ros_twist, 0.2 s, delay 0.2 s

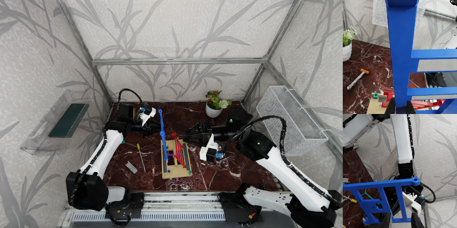R 146 -3 432, -1 99 -14, 36 13 92, 22. L 269 101 315, 3 -98 -19, -97 -8 23, 10. Camera -119 46 888, 64 1 -77, 0 -100 -1

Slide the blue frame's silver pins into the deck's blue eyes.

right_twist: {linear: {x: -0.002, y: -0.070, z: -0.003}, angular: {x: -0.12, y: 0.45, z: -0.15}}
right_gripper: {position: 0.022}
left_twist: {linear: {x: 0.103, y: -0.022, z: -0.219}, angular: {x: 0.07, y: -0.29, z: 0.06}}
left_gripper: {position: 0.000}
